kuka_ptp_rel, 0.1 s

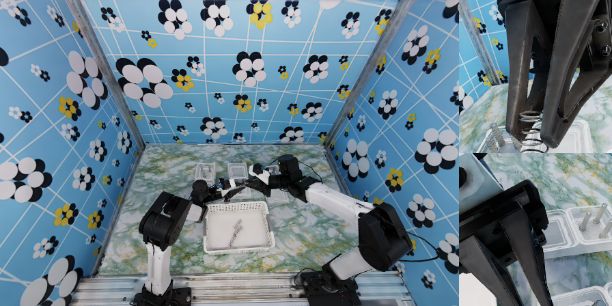R joints 22 89 57 -3 -43 -31, 346 -45 199, 30 86 -42, 95 -29 8, 15. L joints -26 118 49 75 54 13, 352 -19 169, 17 -98 5, -94 -18 -29, 16. Camera -74 84 878, 66 -7 -75, -10 -99 1

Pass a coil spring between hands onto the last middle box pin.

R: GRIP(0.0)
L: GRIP(34.8)
